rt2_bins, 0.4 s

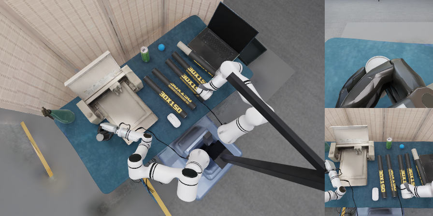R 312 -402 101, 52 2 -85, 13 -99 6, 48, tips -27 92 121, -37 132 139, -36 83 85, -46 84 66, -63 80 59. L 469 463 153, -6 80 -59, 100 7 -1, 47, tips 7 91 121, 21 130 144, 23 80 81, 36 84 68, 53 80 60. Camera 188 199 1258, 15 -13 -98, -65 -76 0

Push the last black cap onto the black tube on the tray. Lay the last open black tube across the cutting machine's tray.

0 132 158 132 153 132 181 192 128 128 128 128 128 128 128 128 128 128 128 128 128 128 128 110 143 123 70 130 135 191 128 128 128 128 128 128 128 128 128 128 128 128 128 128 128
